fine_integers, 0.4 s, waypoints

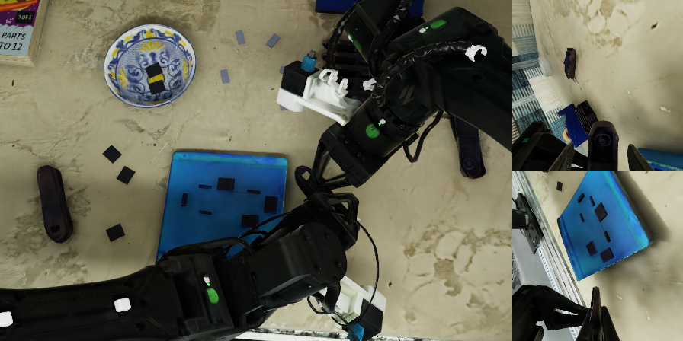R 236 -38 98, -34 56 -75, 59 -50 -64, 7. L 195 -53 94, 59 -51 -63, -34 56 -76, 48. Camera 3 2 860, 31 4 -95, 1 -100 -4
23617,-3774,9836,-22401,-9369,1375,697,19522,-5288,9438,-8064,23682,-10268,4780

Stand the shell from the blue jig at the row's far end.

24277,-4340,9322,-22414,-9392,1316,0,18287,-4104,10815,-8100,23695,-10295,4840
